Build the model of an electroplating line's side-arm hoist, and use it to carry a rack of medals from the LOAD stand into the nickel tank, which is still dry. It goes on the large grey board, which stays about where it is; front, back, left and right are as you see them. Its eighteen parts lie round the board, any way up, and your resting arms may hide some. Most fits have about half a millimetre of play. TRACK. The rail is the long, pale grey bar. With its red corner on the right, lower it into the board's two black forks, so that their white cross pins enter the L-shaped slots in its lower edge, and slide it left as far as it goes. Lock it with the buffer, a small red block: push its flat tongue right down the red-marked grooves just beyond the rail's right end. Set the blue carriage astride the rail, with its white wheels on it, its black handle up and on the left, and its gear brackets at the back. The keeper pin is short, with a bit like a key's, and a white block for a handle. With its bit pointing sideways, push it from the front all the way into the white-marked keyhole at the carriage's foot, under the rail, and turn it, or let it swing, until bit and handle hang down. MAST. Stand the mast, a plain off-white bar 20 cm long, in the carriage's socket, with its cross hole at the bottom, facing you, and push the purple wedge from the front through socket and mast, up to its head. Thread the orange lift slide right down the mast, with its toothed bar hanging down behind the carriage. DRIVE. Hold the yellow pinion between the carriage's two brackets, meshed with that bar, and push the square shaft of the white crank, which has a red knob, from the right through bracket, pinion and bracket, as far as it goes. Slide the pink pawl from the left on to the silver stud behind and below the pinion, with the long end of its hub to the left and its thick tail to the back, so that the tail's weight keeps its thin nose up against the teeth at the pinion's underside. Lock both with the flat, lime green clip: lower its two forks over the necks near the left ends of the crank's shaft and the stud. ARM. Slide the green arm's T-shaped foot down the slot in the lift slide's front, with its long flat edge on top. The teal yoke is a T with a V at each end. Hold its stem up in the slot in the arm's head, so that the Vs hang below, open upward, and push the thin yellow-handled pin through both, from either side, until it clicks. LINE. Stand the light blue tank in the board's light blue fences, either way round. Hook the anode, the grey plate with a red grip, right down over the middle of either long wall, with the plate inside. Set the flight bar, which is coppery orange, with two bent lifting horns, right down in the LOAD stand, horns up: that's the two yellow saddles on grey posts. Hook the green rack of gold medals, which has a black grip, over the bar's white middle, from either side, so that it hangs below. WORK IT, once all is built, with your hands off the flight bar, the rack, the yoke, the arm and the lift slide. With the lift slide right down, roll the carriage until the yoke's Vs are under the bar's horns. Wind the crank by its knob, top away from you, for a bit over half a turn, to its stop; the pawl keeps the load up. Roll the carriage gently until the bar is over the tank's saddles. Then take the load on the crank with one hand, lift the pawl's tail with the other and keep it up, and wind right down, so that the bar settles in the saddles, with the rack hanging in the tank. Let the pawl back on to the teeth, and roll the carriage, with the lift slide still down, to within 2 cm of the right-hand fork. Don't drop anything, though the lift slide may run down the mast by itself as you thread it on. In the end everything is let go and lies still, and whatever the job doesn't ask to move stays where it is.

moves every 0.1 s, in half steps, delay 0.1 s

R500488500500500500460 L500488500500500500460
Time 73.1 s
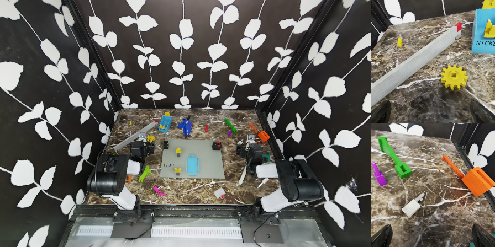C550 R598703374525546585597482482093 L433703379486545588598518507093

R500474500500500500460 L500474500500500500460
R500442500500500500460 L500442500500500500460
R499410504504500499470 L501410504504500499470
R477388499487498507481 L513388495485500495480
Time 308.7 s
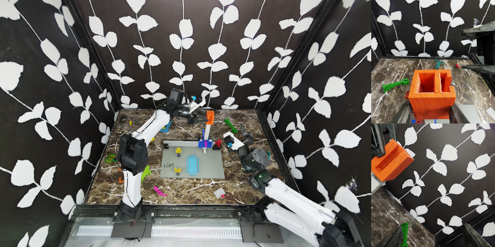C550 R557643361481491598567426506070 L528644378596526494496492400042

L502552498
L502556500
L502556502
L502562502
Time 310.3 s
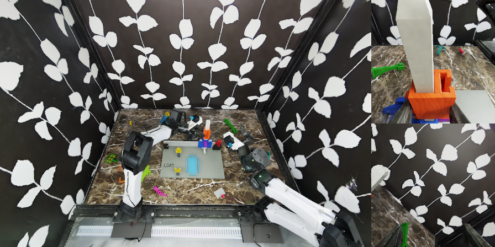C550 R557643361481491598567426506070 L527674376597525495496495400042

L505556503495500503500
L505556503491500504500
L504556501489500506500
L504554501489500506500
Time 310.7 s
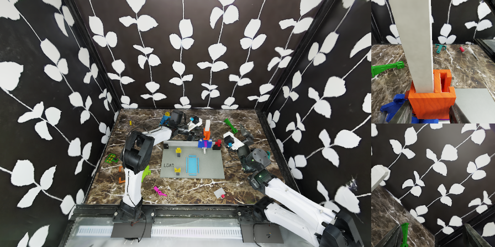C550 R557643361481491598567426506070 L527677376597525495496495400042

L504548501491500506500
L504546501491500506500
L504544501491500506500
L502544502491500506500
L502544502491500506500
L504544501491500506500
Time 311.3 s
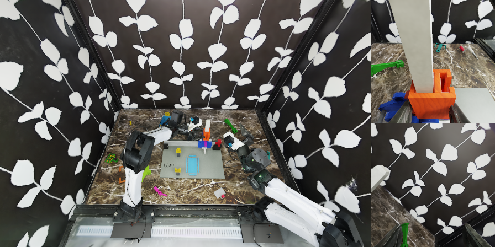C550 R557643361481491598567426506070 L527678376596526495496494400042

L502538502493500504500
L502522500495500503500
L500512500
L500508500
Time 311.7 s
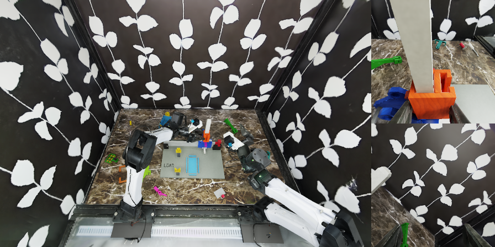C550 R557643361481491598567426506070 L528682376596527494495493400042

L500508500
L500508500
L500508500
L500508500
L500508500
L500508500
L500508500
L500508500
L500508500
L500502500498500500490
L498496500502500500490
L498496500502500500524
L498496500502500500525
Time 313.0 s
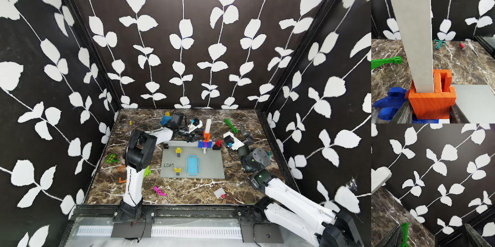C550 R557643361481491598567426506069 L528682376596527494495492400045

L498492500504500499517
L500480502509500496500
L499480504510500498500
L499482504510500498500
L493480506510500498500
L485478505508500498500
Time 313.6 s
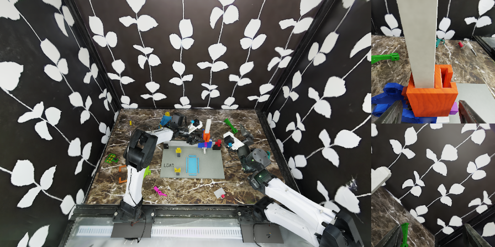C550 R557643361481491598567426506069 L528684376596528492495489401065

L475476505508500498500
L468472503507500496500
L462468506507500496500
L462468504507500496500
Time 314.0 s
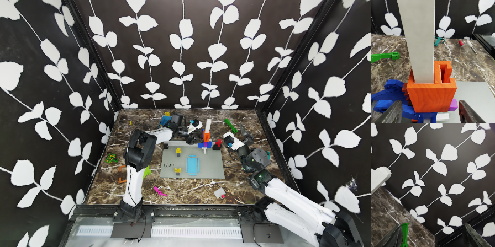C550 R557643361481491598567426506069 L526684376596529493496490401065

L469466499507502494500
L474464493507506494500
L476464491507506492500
L476464491507506492500
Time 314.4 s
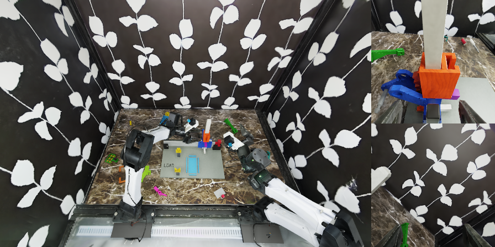C550 R557643361481491598567426506069 L521684378595530495498490401065

L478460492508506490500
L483460489508508490500
L489462486506508490500
L493464485506508490500
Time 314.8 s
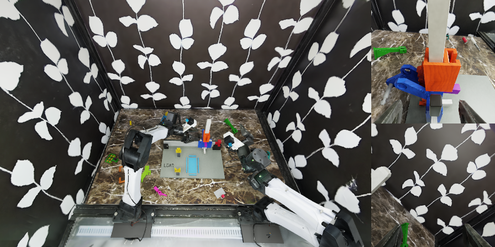C550 R557643361481491598567426506069 L519684378595531496499490400065

L495462487506508490500
L495462487506508489500
L495462487506508489500
L496466489506508490500
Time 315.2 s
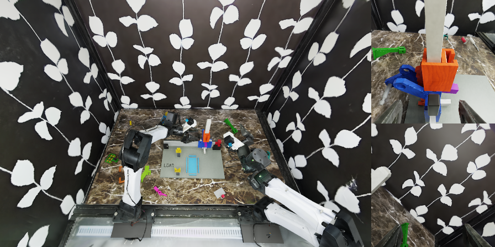C550 R557643361481491598567426506069 L519683378595530495498490401065

L497478495505506493500
L500492498
hold
hold
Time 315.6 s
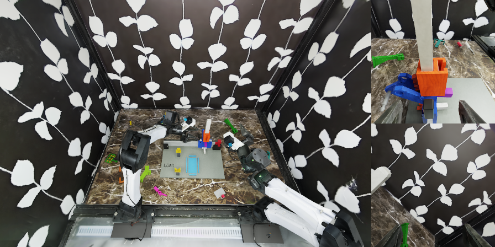C550 R557643361481491598567426506069 L518679376596527493495493400065

hold
L501502504
L501502504
L501502504
L501502504
L501502504
L501502504
L501502504
L500504502
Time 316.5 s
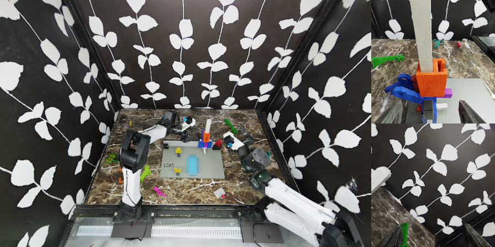C550 R557643361481491598567426506069 L518679376596526493495493400065

L500506502
L500506500
L500506500
L487504507497498503489
L476502511495496503489
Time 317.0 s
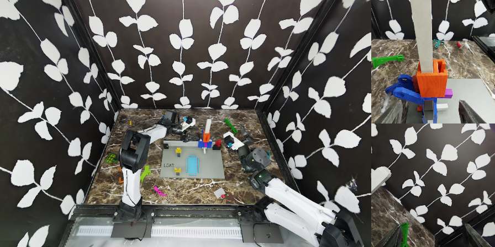C550 R557643361481491598567426506069 L518678376596526493495493400063

L460502525487490507494
L450502533480484511500
L445506540468478515500
L443512547459472519500
